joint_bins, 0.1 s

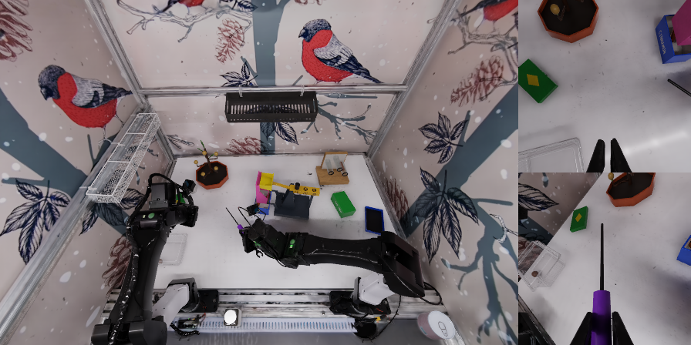R joints 71 91 60 -6 19 39, 198 108 177, 54 62 -56, 51 -78 -37, 15. L joints 5 58 59 -59 13 17, 255 293 217, 55 -15 -82, -25 -97 1, 4. Camera -121 34 899, 64 2 -77, 1 -100 -2

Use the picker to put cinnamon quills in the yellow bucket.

130 135 120 145 121 108 0 128 128 128 128 128 128 12
